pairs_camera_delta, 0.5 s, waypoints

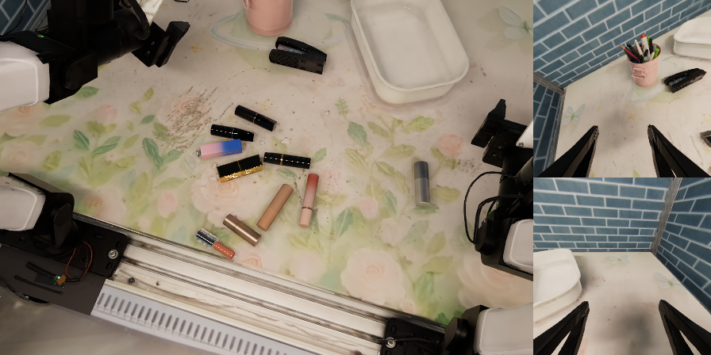R 402 -91 680, 41 -74 53, 91 34 -23, 93. L -160 -258 713, 41 -51 76, 75 66 3, 64. Camera 694, 0 -40 -91

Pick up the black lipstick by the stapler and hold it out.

L: position x=+70 y=+77 z=+17 rotation rx=-20.9 ry=-9.4 rz=+52.2 grip=-22
